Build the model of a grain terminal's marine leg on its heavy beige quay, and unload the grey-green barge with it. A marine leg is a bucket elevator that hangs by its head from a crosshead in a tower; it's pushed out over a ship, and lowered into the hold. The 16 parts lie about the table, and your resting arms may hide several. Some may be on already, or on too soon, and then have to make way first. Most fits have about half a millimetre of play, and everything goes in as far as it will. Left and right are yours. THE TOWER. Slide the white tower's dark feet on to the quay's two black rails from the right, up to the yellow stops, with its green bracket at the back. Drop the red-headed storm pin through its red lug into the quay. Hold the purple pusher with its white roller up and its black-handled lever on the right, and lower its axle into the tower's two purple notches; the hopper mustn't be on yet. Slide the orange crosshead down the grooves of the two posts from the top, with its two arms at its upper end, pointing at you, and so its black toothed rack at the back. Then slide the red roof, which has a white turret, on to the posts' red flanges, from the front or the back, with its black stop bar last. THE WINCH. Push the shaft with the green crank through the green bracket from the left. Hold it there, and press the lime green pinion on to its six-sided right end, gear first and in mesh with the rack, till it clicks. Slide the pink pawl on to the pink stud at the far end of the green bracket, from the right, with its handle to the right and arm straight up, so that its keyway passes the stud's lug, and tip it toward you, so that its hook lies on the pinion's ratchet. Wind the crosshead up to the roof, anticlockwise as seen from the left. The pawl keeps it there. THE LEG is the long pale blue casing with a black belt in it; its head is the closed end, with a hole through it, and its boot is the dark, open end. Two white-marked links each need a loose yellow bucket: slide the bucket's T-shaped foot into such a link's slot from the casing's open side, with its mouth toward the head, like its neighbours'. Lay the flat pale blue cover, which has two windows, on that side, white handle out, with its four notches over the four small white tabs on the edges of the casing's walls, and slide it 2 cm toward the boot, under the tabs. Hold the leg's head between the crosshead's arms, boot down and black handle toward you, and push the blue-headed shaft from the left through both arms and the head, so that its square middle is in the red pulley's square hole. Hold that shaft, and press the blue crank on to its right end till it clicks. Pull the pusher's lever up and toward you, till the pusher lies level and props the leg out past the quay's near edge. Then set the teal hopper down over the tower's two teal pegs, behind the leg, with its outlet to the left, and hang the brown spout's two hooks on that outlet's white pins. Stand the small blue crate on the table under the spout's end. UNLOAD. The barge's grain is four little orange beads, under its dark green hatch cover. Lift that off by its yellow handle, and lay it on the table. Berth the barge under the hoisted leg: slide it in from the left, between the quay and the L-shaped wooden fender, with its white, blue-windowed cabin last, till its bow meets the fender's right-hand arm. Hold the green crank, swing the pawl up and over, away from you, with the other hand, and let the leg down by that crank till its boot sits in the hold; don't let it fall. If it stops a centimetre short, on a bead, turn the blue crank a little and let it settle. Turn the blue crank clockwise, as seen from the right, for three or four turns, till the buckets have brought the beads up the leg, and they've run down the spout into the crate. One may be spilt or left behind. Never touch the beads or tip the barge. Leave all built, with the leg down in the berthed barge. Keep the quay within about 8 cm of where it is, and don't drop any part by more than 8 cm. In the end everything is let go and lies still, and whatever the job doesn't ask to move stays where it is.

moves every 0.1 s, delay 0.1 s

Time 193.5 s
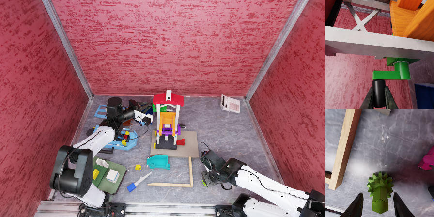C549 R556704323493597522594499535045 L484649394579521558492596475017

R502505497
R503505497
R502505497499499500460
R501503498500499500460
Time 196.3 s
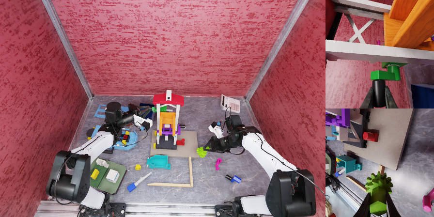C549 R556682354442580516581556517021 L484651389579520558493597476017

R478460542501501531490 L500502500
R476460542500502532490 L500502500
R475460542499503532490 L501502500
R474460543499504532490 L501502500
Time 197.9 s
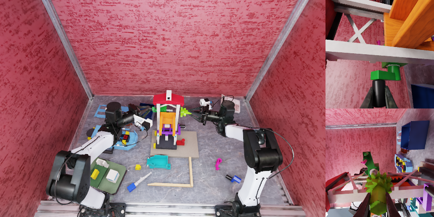C549 R538663396404505527505600498021 L484651389579520558493597476017

R485483506505501504490 L500502500
R489484507506502503490 L501502500
R489486506505502502490 L501503500
R489488505505502501490 L500502500
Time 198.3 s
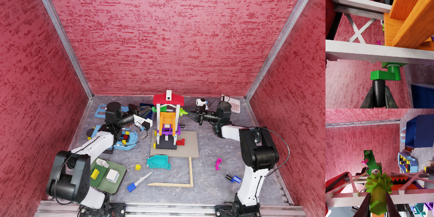C549 R534662395403502526502600498021 L484651389579520558493597476017

R489490505505502501490 L500502500
R489490504505501501490 L500502500
R490490503505501501490 L501502500
R493490503505501501490 L500502500
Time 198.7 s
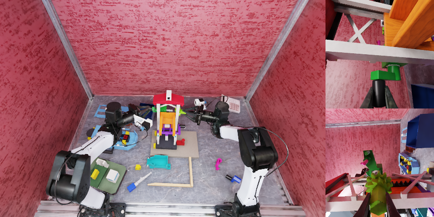C549 R531662395404502527502600498021 L484651389579520558493597476017

R495490504505501501490 L500502500
R496490503505500501490 L501502500
R497490503505500501490 L501502500
R497490503505500501490 L500502500
R497491503504500501490 L500502500
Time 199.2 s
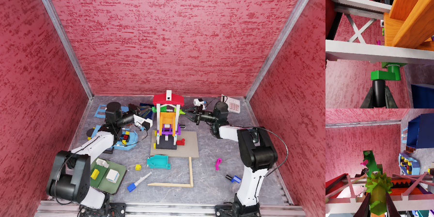C549 R530662395404502527502600499021 L484651389579520558493597476017

R497492503504500501490 L501502500
R499494503 L501502500
R500497503 L500502500
R501500503 L500502500
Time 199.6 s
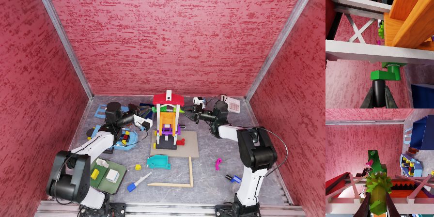C549 R529659395404500527501600504021 L484651389579520558493597476017

R501502502 L501502500
R501502502 L501502500
R501501501 L500502500
L500502500
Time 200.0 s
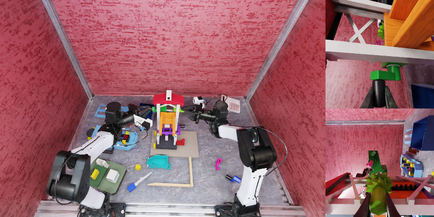C549 R529659396404500527501600503021 L484651389579520558493597476017

L500501502
L500500504
L499500504
L499500504
L500500504
L500500504
L500500504
L500500504
L499500504
L500500504
L500499506
L500498507
L500498507
L500498507
L500498507
L500498507
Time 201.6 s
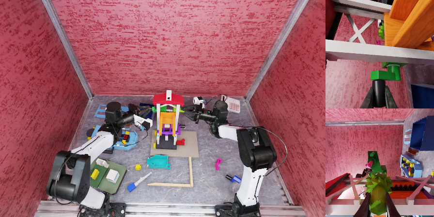C549 R529659396404500527501600503021 L484650389579521558493597476017

L500498507
L500498507
L500498507
L500498507
L500497509
L500496511
L500497510
L500498508
L500498507
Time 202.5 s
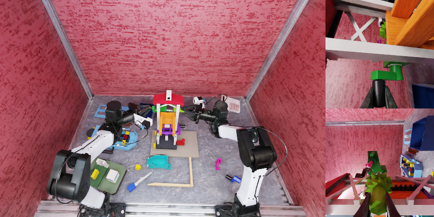C549 R529659396404500527501600503021 L484650390579521558493597476017

L500498507
L500498507
L500499507
L500499507
L500499507
R500501499 L500498507
R499501497499500499490 L500498507
R499501497 L500498507
R500501497 L500498507
R500499497 L500498507
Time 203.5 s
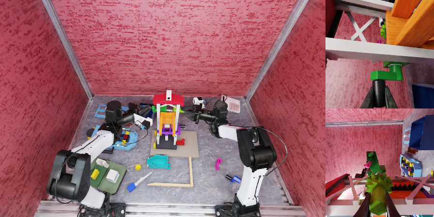C549 R529660396404501527501600501021 L484650390579521558493597476017

R500498497 L500499507
R500498497 L500499507
R500497497 L500498507
R500497497 L500499507
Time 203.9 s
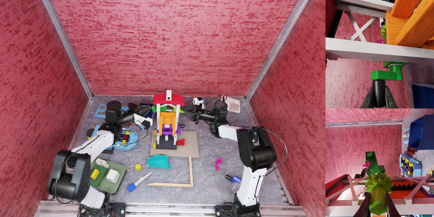C549 R529660396404501527501600500021 L484650390579521558493597476017

R500497497 L500498507
R500497498 L500499507
L500499507
L500498507
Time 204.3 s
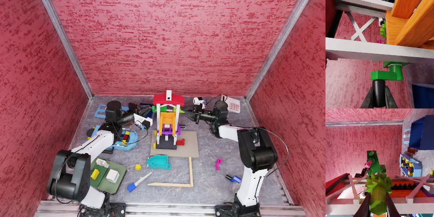C549 R530660396404501527502600502021 L484650390579521558493597476017

L500498507
L500498507
R499501499 L500498507
R498501499 L500498507
R497500499 L500498507
R497499499 L500498507
R497499499 L500499507
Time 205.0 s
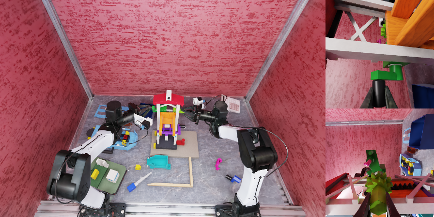C549 R529660395404501527502600502021 L484650390579521558493597476017

R498500499501499500490 L500498507
R499500500 L500498507
R499499500 L500499507
L500498507
L500498507
L500499507
L500498507
L500499507
L500498507
L500499507
L500499507
R499499501 L500499507
R498499501 L500498507
R497499501 L500498507
R496499502 L500499507
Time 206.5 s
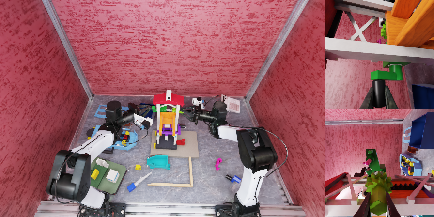C549 R528660395404501526502600502021 L484650390579521558493597476017

R494500502 L500498507
R491501501 L500499507
R491501501 L500498507
R489501501 L500498507
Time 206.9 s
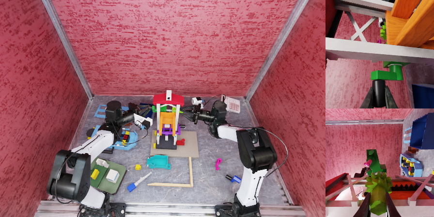C549 R527659395404501527502600502021 L484650390579521558493597476017

R488500501 L500498507
R487500500 L500498507
R486500500 L500498507
R484500501 L500498507
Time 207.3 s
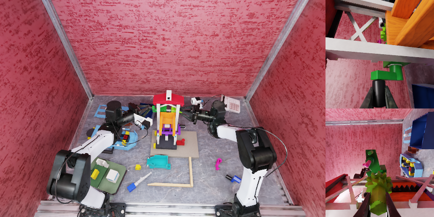C549 R526660395404502527502600501021 L484650390579521558493597476017

R484500501 L500499507
R482500501 L500498507
R481500501 L500498507
R500500500500500500490 L500498506
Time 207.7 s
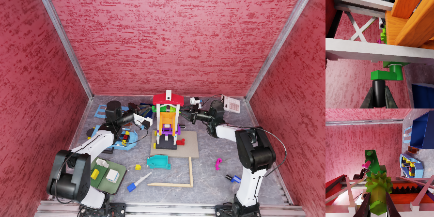C549 R525660395404502527502600501021 L484650390579521558493597475017

L500498506
L501498506
L501498506
R504500500 L500498506
R508500501 L500498506
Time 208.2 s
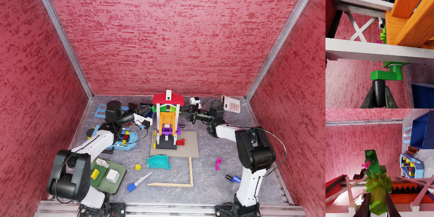C549 R525660395404502527502600501021 L484650390579521558493597475017

R510500501 L500498506
R511500501 L500498506
R513501502 L500499506
R516501503 L500499506
R517501503 L500499506
R517501503 L500499506
R517501503 L500499506
R515501501 L500499506
R513501500502500501490 L500499506
R513501500 L500499506
R513501500 L500499506
R513501500 L500499506
R513501500 L500499506
R513501501 L500499506
R514501501 L500499506
R513501500 L500499506
R513501500 L500499506
R513501500 L500499506
R512501500 L500499506
R512501499 L500499506
R511501499 L500499506
R511501499 L500499506
R511501499 L500499506
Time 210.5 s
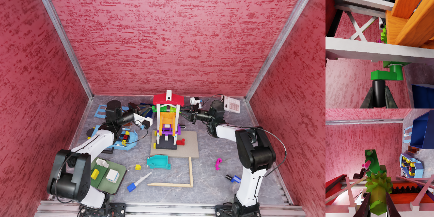C549 R525660395404502526502600501021 L484650390579521558493597475017

R511501499 L500499506
R511501499 L500499506
R511501499 L500499506
R511501499 L500499506
R511501499 L500499506
R511501499 L500499506
R511501499 L500499506
R511501499 L500499506
R510501499 L500499506
R509501500 L500499506
R508501500 L500499506
R507501500 L500499506
R504501500 L500498506
R501501500 L500499506
L500499506
R498500500 L500499506
R496500501 L500499506
R496500501 L500499506
R493500501 L500499506
R490500501 L500499506
R489500501 L500499506
R486500501 L500499505
R483500501 L500499505
R483500501 L500499505
R500500500500500500490 L500498505
L500498505
L500498505
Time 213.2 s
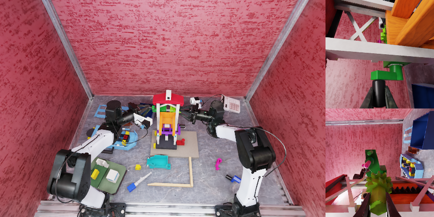C549 R525660395404502527502600501021 L484650390579521558493597475017

L501498505
R504500500 L500498505
R509500501 L500498505
R511500502 L500498505
R512501502 L500498505
R514501502 L500499505
R517501503 L500499505
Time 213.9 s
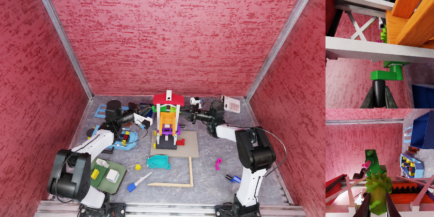C549 R525660395404502526502600501021 L484650390579521557492597475017

R519501503 L500499505
R519501503 L500499505
R519501503 L500499505
R517501502 L500499505
R515501501501500501490 L500499505
R515501501 L500499505
R515501501 L500499505
R515501501 L500499505
R515501501 L500499505
R515501501 L500499505
R515501501 L500499505
R515501501 L500499505
R515501501 L500499505
R515501501 L500499505
R514501501 L500499505
R513501500 L500499505
R512501500 L500499505
R512501500 L500499505
R511501500 L500499505
R511501500 L500499505
R511501500 L500499505
R511501500 L500499505
R511501500 L500499505
R511501500 L500499505
R511501500 L500499505
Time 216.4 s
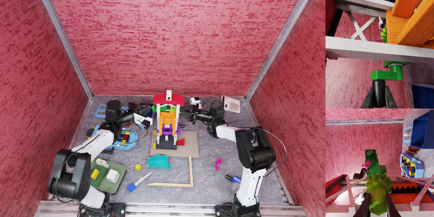C549 R525660395404501527502600501021 L484650390579521557492597475017

R511501500 L500499505
R511501500 L500499505
R511501500 L500499505
R511501500 L500499505
R509501500 L500499505
R508501500 L500499505
R508501500 L500499505
R507501500 L500499505
R504501500 L500499505
R501501500 L500499505
R500501500 L500499505
R497501500 L500499505
R495500500 L500499505
R494500501 L500499505
R492500502 L500499505
R490500502 L500499505
R489500501 L500499505
R486500501 L500499505
R483500501 L500499505
R482500501 L500499505
R482500501 L500499505
R483500501 L500499504
R483500501 L500498504
R483500501 L500499504
R483500501 L500498504
R483499501 L500498504
R483500500 L500499504
R483500500 L500498504
R489500501 L500498504
R496500502 L500498504
R495500502 L500498504
R500500502 L500499504
R504500503 L500498504
R507500504 L500499504
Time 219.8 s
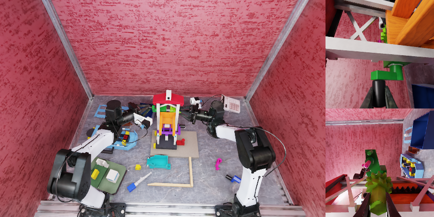C549 R525660395404501527502600501021 L484650390579521557493597475017

R505500503 L500499504
R505500503 L500499505
R505500503 L500499505
R508500503 L500499505
R511501503 L500499505
R511500503 L500499505
R513501502 L500499505
R516501502 L500499505
R516501502 L500499505
R516501502 L500499505
R516501502 L500499505
R516501502 L500499505
R516501502 L500499505
R516501502 L500499505
R516501502 L500499505
R516501502 L500499505
R516501502 L500499505
R515501501 L500499505
R514501501 L500499505
R513501501 L500499505
R513501500 L500499505
R512501500 L500499505
R511501500 L500499505
R511501500 L500499505
R511501500 L500499505
R511501500 L500499505
R511501500 L500499505
R511501500 L500499505
R511501500 L500499505
R511501500 L500499505
R511501500 L500499505
R511501500 L500499505
R511501500 L500499505
R510501500 L500499505
R509501500 L500499505
R508501500 L500499505
R507501500 L500499505
R504501500 L500499505
R501501500 L500499505
L500499505
R498501501 L500499505
R495501501 L500499505
R494500501 L500499505
R493500502 L500499505
R490500502 L500499505
R489500502 L500499505
R486500502 L500499505
R484500502 L500499505
R483500502 L500499505
R483500501 L500499504
R483500501 L500499504
R483499501 L500499504
R483499501 L500499504
R484500501 L500499504
R484500501 L500499504
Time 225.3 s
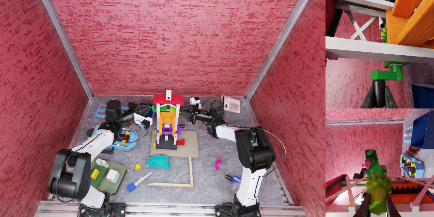C549 R525660395404501527502600501021 L484650390579521557492596475017

R483500501 L500499504
R483500501 L500498504
R490500502 L500499504
R496500502 L500499504
R496500502 L500499504
R500500503 L500498504
R504500503 L500499504
R507500504 L500499504
R506500503 L500499504
R506500503 L500499504
R505500504 L500499505
R508500503 L500499505
R511500503 L500499505
R514500502 L500499505
R516501502 L500499505
R516501502 L500499505
R516501502 L500499505
R516500502 L500499505
R516501501 L500499505
R516501502 L500499505
R516501502 L500499505
R516501502 L500499505
R516501501 L500499505
R510500501 L500499505
R505500501 L500499505
R500500501 L500499505
R496500501 L500499505
R496500501 L500499505
R496500501 L501500503
R496500501 L502501501
R495500501 L503501499
R495500502 L504502497
R493500501 L504502497
R492500501 L503503497
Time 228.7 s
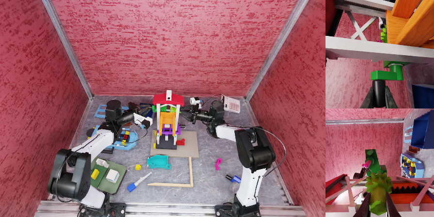C549 R525660395404501526502600502021 L484650390579521557492597475017

R490500501 L503502497
R489500501 L504502497
R489500501 L504502497
R489500501 L504502497
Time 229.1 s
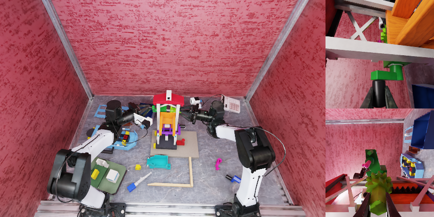C549 R525660395404501526501600502021 L484650390579521557492597475017

R489500501 L504502497
R489499501 L504502497
R489499501 L504502497
R490499501 L504502497
R490499500 L504502497
R490499500 L504502497
R490499500494500500490 L504502497
R490499500488500500490 L504502497
R490499500488500500490 L504502497
R490500500490500500490 L504502496
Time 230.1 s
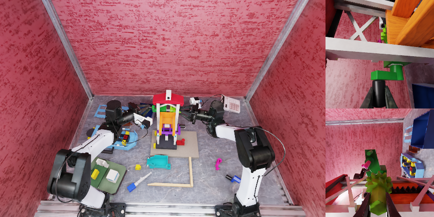C549 R525660395403501526501600500021 L484650390579521558492597475017

R490499500493500500490 L504503496
R491499500494500500490 L505503496
R491499499494500500490 L505503495
R491499499495501500490 L505503495
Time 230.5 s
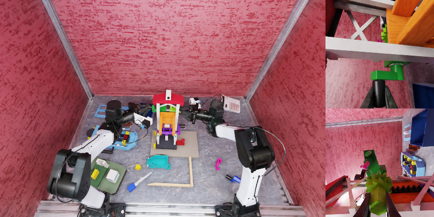C549 R525660396403502525501600496021 L484650391578521559493597476017

R491499499495501500490 L505503495
R490499499496500500490 L504503495
R491499499496500500490 L505503495
R491499499496500500490 L505503495
R491499499496501500490 L504504494499501500490
R491499499496501500490 L504506493
R490499499497501500490 L504507491
R490499499499501500490 L504508490
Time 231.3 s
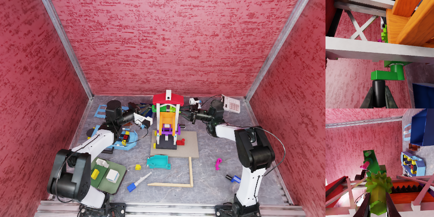C549 R524660396403502526501600495021 L484650390578521559493597476017

R490499499 L504508491
R496499500501500500490 L503508492
R497499500502500499490 L503507493
R497499500503500499490 L503507493
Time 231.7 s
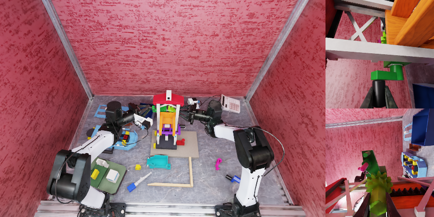C549 R522660395403502526501600495021 L484650390578520559493597477017

R498500500 L503507493
L503507493
L503507493
L503507493
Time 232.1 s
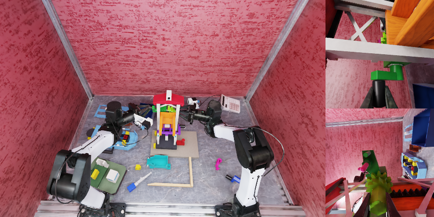C549 R522660395404502526501600497021 L484650390578520559493597477017

L503507493
L503507493
L503507494
L503507494
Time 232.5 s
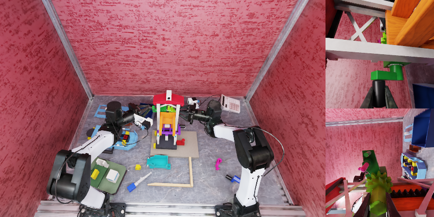C549 R521660395404502526501600498021 L484650390578520559493597477017

R497500496500498500490 L507504491500504500490
R494501494499497500490 L510501489502505500490
R493501492499496500490 L512499487503507500490
R492502491499495500490 L513498486503507500490
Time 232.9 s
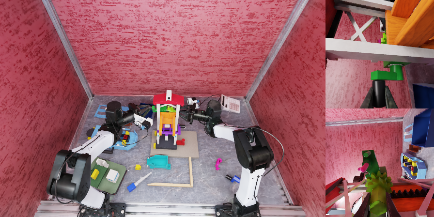C549 R521660395404502526502600498021 L484650390578520559493597477017

R491502490499495500490 L513498487503507500490
R489502487499494500490 L512498487502507500490
R488503485499493500490 L512498487502507500490
R487503483499491500490 L512498487502507500490
R487503483499491500490 L513498487502507500490
R487503483499491500490 L512498487502507500490
R487503483499491500490 L512498487502507500490
R487503483499491500490 L512498487502507500490
R487503483499491500490 L513498487502507500490
R487503483499491500490 L512498487502507500490
R487503483499491500490 L512498487502507500490
R487503483499491500490 L512498487502507500490
R487503483499491500490 L512498487502507500490
R490504486499493500490 L507503490500504500490
R493505488498494500490 L503507494497501500490
R493505489498494500490 L502508494497501500490
R496507491498495500490 L503507494497501500490
R499508494497497500490 L503507494497501500490
R501509496497498499490 L503507494497501500490
R503510498496499499490 L503507494497501500490
R504510499496499499490 L503507494497501500490
R506511501496500499490 L503507494
R508512503495501499490 L503507494497501500490
R510512504495502499490 L503507494497501500490
R510513504495502499490 L503507494497501500490
R509513504495501499490 L503507494497501500490
R508512503495501499490 L503507494497501500490
R508512502495501499490 L503507494
R508512503495501499490 L503507494
R508513503495501499490 L503507494
R508512503495501499490 L503507494497501500490
R507512502495501499490 L503507494
R507512502495501499490 L503507494
R503505501498500500514 L503507494
R498499500501500500514 L503507494
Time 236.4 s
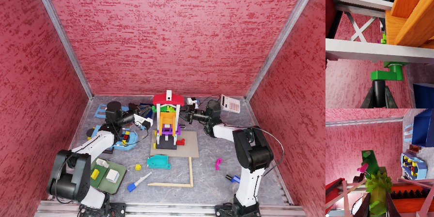C549 R521660395404502526502600498021 L484650390578520559492597478017

R498499500500500500512 L503507494
R495496498 L503507494
R508494496 L503507494
R522494495 L503507494
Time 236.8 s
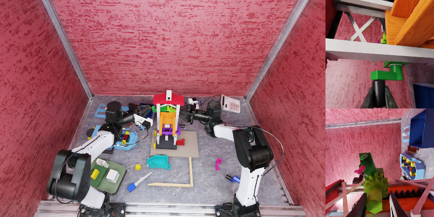C549 R522661396404503527502600496033 L484650390578520559492597478017

R532497490504498497500 L503507494
R535500483505497494500 L503507494
R528502471508494487500 L503507494497501500490
R520501462512491482500 L503507494
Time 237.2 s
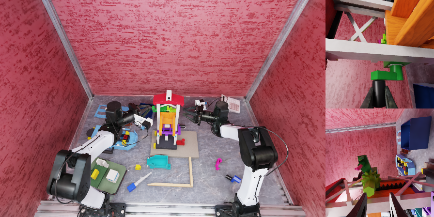C549 R534665397405507529506600493033 L484650390578520559492597478017

R516504457514489478500 L503507494497501500490
R517512455513488476500 L503507494497501500490
R519518456512489475500 L503507494497501500490
R521521454511489474500 L503507494497501500490
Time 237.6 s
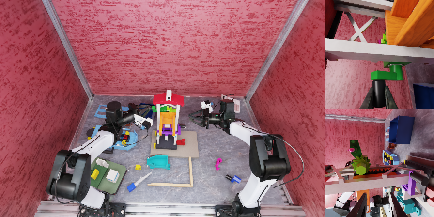C549 R541667388406524524526596504033 L484650390578520559492597478017

R522521454512490473505 L503507494497501500490
R522517455513489473505 L503507494497501500490
R523514457514489472500 L503507494
R523514458514489472500 L503507494497501500490
